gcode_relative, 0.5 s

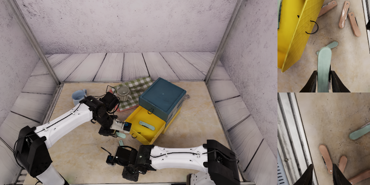R 84 -2 91, 10 30 -95, 97 -23 3, 36. L 239 61 154, -7 -31 -95, -97 26 -2, 23. Camera -133 -57 890, 66 0 -75, -1 -100 -1

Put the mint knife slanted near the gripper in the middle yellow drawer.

T1 G91 G1 X0.0 Y-4.4 Z-2.2 A-1.0 B-0.1 C0.7 S36.2
T2 G91 G1 X37.4 Y-86.6 Z32.5 A3.9 B-12.4 C-14.9 S17.5
